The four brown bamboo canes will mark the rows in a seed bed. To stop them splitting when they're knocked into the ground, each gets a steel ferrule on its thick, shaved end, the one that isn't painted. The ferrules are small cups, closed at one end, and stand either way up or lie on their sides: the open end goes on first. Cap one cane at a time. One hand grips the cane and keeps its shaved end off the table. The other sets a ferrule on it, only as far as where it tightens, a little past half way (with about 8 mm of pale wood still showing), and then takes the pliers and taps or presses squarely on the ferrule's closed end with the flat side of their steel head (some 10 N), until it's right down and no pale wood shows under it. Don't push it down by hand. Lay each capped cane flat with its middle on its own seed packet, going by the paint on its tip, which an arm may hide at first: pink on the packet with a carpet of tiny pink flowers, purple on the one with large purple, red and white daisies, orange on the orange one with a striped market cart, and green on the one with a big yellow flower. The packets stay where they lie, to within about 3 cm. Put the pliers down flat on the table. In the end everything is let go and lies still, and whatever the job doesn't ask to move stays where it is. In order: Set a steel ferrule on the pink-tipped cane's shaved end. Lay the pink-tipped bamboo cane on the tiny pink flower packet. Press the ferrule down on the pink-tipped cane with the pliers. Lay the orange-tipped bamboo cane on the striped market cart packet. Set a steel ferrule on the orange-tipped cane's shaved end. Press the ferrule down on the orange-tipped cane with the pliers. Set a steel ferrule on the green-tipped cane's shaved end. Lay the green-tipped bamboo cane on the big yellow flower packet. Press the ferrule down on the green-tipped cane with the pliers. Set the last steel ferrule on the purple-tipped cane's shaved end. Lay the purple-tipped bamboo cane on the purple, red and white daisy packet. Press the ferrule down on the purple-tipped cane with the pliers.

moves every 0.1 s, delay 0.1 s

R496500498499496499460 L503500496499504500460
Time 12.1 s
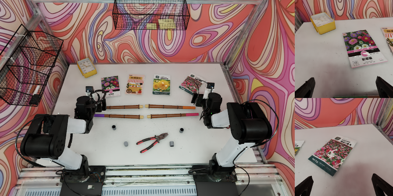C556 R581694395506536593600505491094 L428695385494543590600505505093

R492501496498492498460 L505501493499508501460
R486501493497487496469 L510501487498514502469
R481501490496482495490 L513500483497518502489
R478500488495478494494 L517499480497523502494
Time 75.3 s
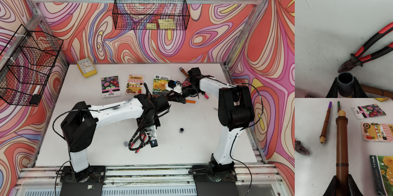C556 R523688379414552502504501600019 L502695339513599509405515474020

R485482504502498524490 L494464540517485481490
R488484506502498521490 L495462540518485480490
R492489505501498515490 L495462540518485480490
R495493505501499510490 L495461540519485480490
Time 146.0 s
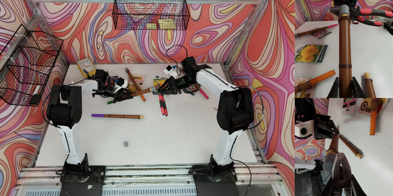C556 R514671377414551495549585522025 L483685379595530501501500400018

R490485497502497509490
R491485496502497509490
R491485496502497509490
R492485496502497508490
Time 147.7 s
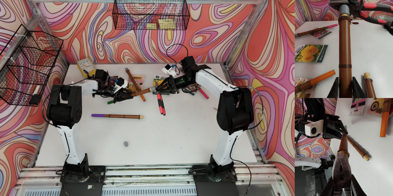C556 R511667376410544492541588523025 L483685379595530501501500400018

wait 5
R500502500
R499503499
R498503499
R497504500501501500490
R495505499
R494507499
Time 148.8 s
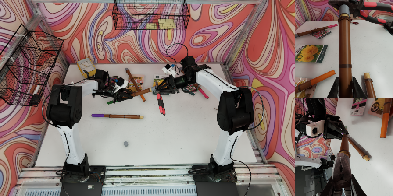C556 R510666376410543493541588525025 L483685379595530501501500400018

R493509498
R494510499
R493511498 L502499498500501499490
R492510497498500499490 L504498497
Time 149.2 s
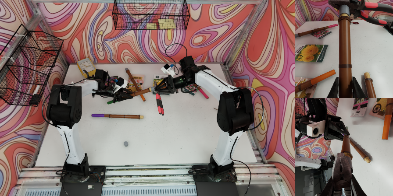C556 R509667376410543494540588525025 L482685379595530501501500400018

R493510496 L504498497
R494509496 L503498497
R494509495 L504498497
R495509495 L504498496
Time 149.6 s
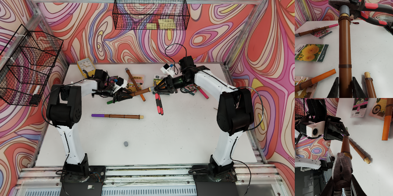C556 R509667376410543494541588525025 L482685380595530502502499400018

R495509495 L504498497
R495509495 L504498497
R495509495 L504498497
R495508496 L504498497
R496507496 L503497497
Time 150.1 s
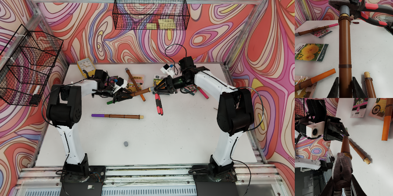C556 R508668376410543495541588525025 L482685379595531502502498400018

R497505496 L504496498
R497505497 L504495498
R498504497 L504495499
R498504497 L504495499501502498490
R498504497 L503495499501502498490
R500503498498498499490 L502496500502501499490
R502503499497497499490 L500497502
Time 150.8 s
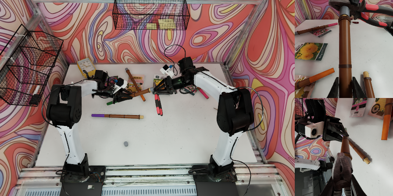C556 R508668376410544495542588525025 L482685379595531501502497400018

R499503498497496499490 L503495500502502498490
R495503497498496500490 L505493498502503497490
R492506496498496500490 L507491497501503496490
R490507496498496500490 L509490496501504495490
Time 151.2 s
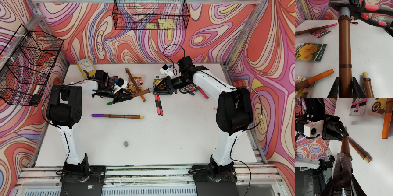C556 R508668375411545493542587525025 L482685378595530500501497400018

R490508496497496501490 L509489496501504495490
R489509495497495501490 L511487495502505494490
R487510495497495501490 L512485494502506493490
R485511494496494501490 L514482493502506492490
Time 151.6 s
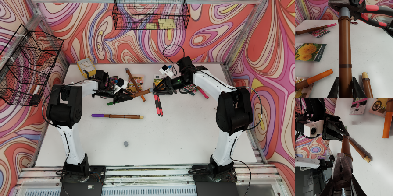C556 R508668375411545492542587525025 L482685378595530500501496400018

R484511494497494501490 L515481493503506491490
R485511494497494501490 L515480493503506491490
R485511494497494501490 L515480493504507491490
R485510494497494501490 L515480494504507491490
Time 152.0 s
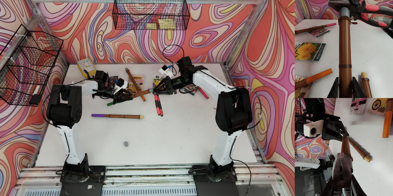C556 R507668375411546492543587524025 L482686378595530500501495400018

R485510493497494501490 L515480494504507491490
R485510494498494501490 L515480494504507491490
R485510494498494502490 L515479494505507491490
R485510494498494502490 L515479495505506491490
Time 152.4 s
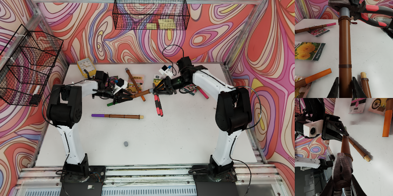C556 R507669375412546491543587523025 L482686377595530499501494400018

R485510494499494502490 L515479495505506491490
R492506498500496501490 L509485499505504494490
R499502501501498501490 L503492504505502497490
R504500502500499501490 L501494506505501499490
R509499503 L498496508505500500490
R517495502 L500496508505499501490
R525491503500500501490 L501496509504498501490
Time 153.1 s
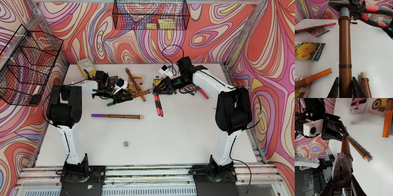C556 R508668374412546491543587525025 L483686378595530499501496400018

R534492498500500497490 L501497511503496501490
R539493494501499494490 L500499512502495502490
R537501489504497487490 L501501513501492504490
R532509483506495482490 L504502514500490505490
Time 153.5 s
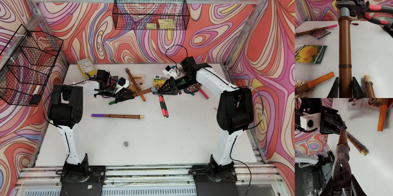C556 R515669372414551489547585525025 L485685380596529501502496400018

R528515479508494477490 L508502519499485507490
R526517476509494476490 L510501527500482509490
R525521474508494474490 L514500536500476510490
R526525476507494474490 L517500543500472512490
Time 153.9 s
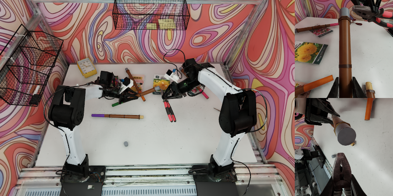C556 R520674365428568487561571536025 L491687381594533507511491401018

R527526479507495473490 L518501546500468512490
R529527480508495473490 L517500550500466512490
R529526481508495472490 L515500553500465512490
R529524484509495473490 L513499556500464512490
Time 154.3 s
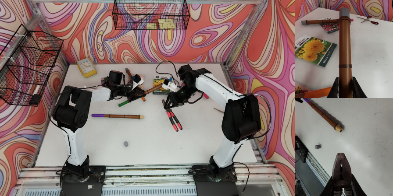C556 R524683355447584486572553545025 L501689388587544523531487406018

R529524486510495473490 L513499560501463512490
R530524487510495472490 L512505560500463512490
R530524487510496472490 L510511557498462512490
R530523488511496472490 L507513555497462513490
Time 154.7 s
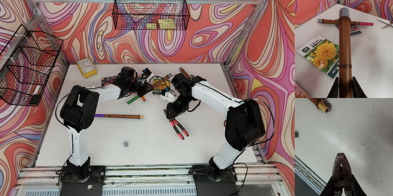C556 R528692347470595489577531556025 L512688399575552541554488417018

R530527490510498473490 L505512553497462513490
R530529492510498474490 L503511553497462514490
R527533500509500479490 L500511550497464514490
R523534506508502484490 L496513546497465514490
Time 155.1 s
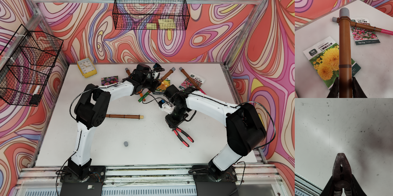C556 R533702339491599494576511564025 L522689409558560555574489433018

R519532512507503489490 L491517541497468513490
R515531514505503492490 L489520538498469513490
R513528513504503494490 L488527535498472513490
R512523512503503494490 L488531534499474512490
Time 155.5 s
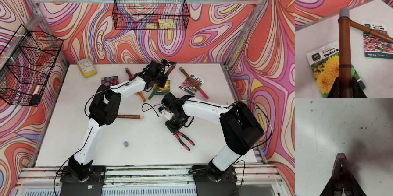C556 R534711340495600497577505564025 L529693417543566561586491450018

R512514511503503495490 L482525527500480511490
R513509510502503494490 L479525523501483510490
R514506507501502494490 L477522521503486509490
R515505506500502494490 L481518523505487507490
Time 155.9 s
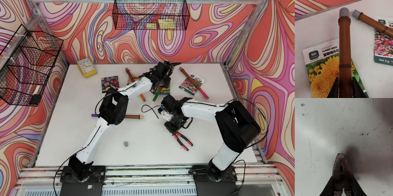C556 R534713341495600499577505563025 L530701420534572561591493458018

R515505506500502494490 L482516523506489506490
R515505506500502494490 L483513522506490506490
R514505505500502494490 L484509521507491505490
R513504504500501494490 L484505522507491505490
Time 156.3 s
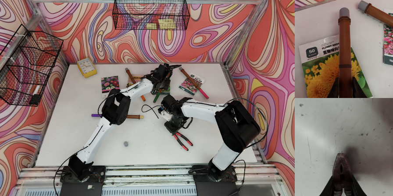C556 R534714341495600499578504562025 L530707421531573561592494460018

R512502503501500495490 L485505522508491504490
R507499501501499497490 L485505522508491504490
R501498499 L484507521508491504490
R498498497 L484504521508491505490
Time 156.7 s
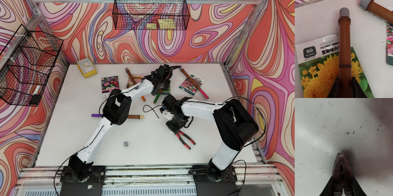C556 R538715343501600501579499562025 L530709421531573561592494461018

R498498497 L484502521508492505490
R497498497 L484501520507492505490
R497498498 L484499520508492504490
R497498498 L484497520508492504490
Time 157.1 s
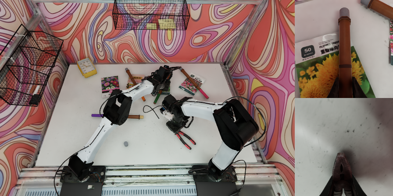C556 R538715343501600501578499562025 L530711421531573561592494461018

R498498499 L483497520508492504490
R498498499 L484498518507492504490
R498498500 L487499514506494504490
R499498500 L489499510504495503490
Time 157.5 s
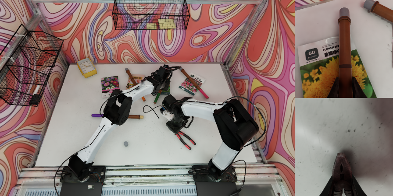C556 R538715342501600500578499562025 L529711424527571565593497464018

L492497508503497503490
L494497506502498502490
L497498503
hold
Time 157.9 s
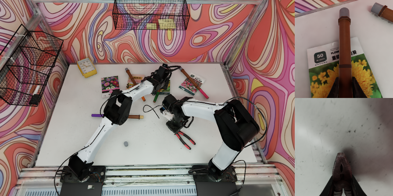C556 R538714343500600501578500562025 L527709426523569568595500467018

L500502498
L501502497
L501502497
L501502497
L501502497
L501502497
L501502498
L500502498
L500502498
L501501498
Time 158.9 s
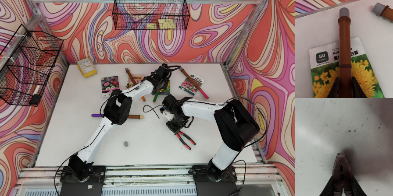C556 R538714342500600501578500562025 L526710426523570568594501467018

hold
R500500500500500499520 L500501499499500499519
R500500500500500500520 L500500500499500500519
R500499500500500500518 L500499499499500500517
R499498502 L500498499
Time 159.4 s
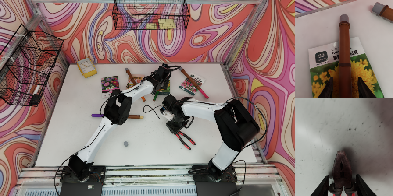C556 R538714342500600500578500562044 L527710426523570568594500467036

R499491502 L500492499
R499484502 L499485499
R496472502 L497474497500501500500
R492463502 L495466494500503500500
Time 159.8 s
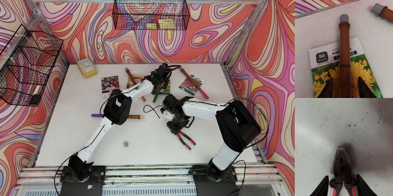C556 R538711342501600500578500562044 L527708426523570567594500467036

R482465498501498501500 L489464487500507500507
R473472492501497501500 L484459484501510500507
R465485487500496501500 L479462483502512499500
R461493487501496501500 L480465486504514498500
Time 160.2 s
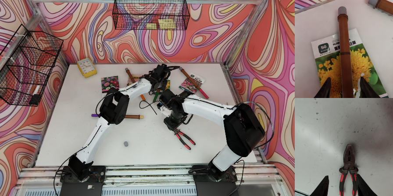C556 R531701340498600502575500566044 L522705419526574562591502460043

R457498489502497502500 L479474482504516498500
R455502491502497502500 L479479479504518498500
R454504493502497502500 L479479476504520498500
R453504495503497503500 L479476476505522497500
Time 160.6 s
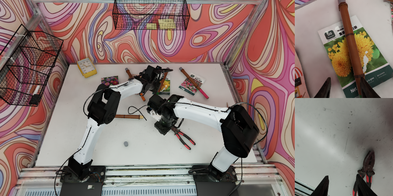C556 R518699335496600503570500571044 L512705411533576556585502447043

R451503496503497504500 L479474476506523497500
R450503496503497504500 L479475475505523497500
R450504496504497504500 L479477474505523497500
R450504495504497504500 L479480471504524497500
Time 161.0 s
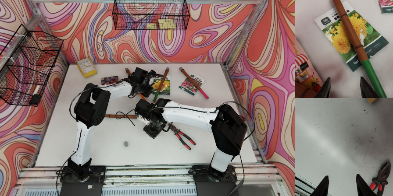C556 R504699331493600505566501575044 L503703403543576548573502432043

R450504495504497504500 L478483469504524498500
R450504496504497504500 L478484468503524498500
R449504496505497504500 L477485467503524498500
R450505495505496504500 L476487465502525499500
